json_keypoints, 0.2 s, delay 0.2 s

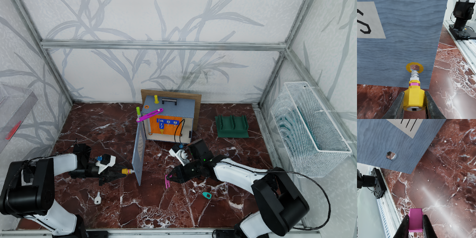R 216 -29 109, 1 79 -62, 55 -52 -65, 15. L 238 167 111, 9 -95 -29, -100 -9 -3, 27. Camera -151 -43 902, 65 -2 -76, -1 -100 2
{"right": {"points": [214.2, -123.6, 182.8, 206.1, -19.9, 120.4, 225.4, -38.0, 97.5]}, "left": {"points": [226.8, 281.4, 145.5, 214.6, 164.9, 110.4, 261.1, 169.0, 111.8]}}

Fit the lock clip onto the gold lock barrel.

{"right": {"points": [224.7, -118.3, 202.0, 219.9, -8.2, 153.6, 236.6, -13.5, 144.1]}, "left": {"points": [226.7, 281.4, 145.6, 227.8, 166.1, 110.8, 247.7, 167.9, 111.5]}}
